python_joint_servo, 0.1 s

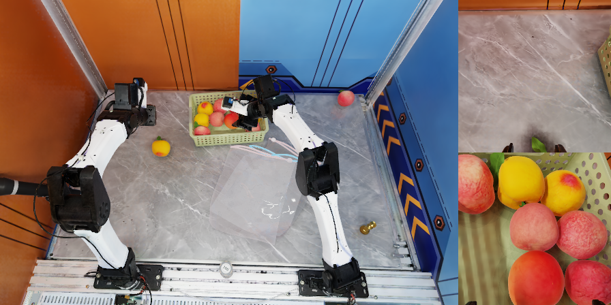R joints 21 145 133 -40 -27 -59, 553 -9 109, 35 61 -71, 93 -12 35, 74. L joints -1 105 84 -25 0 0, 503 298 173, 69 -1 -72, -1 -100 0, 27. Camera -99 -11 933, 51 3 -86, 3 -100 -1
right.servo_j([0.372, 2.536, 2.315, -0.703, -0.465, -1.034])
right.gripper.move(0.074)
left.servo_j([-0.012, 1.830, 1.463, -0.444, 0.003, -0.005])
left.gripper.move(0.027)

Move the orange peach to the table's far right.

right.servo_j([0.397, 2.655, 2.421, -0.669, -0.431, -0.998])
right.gripper.move(0.075)
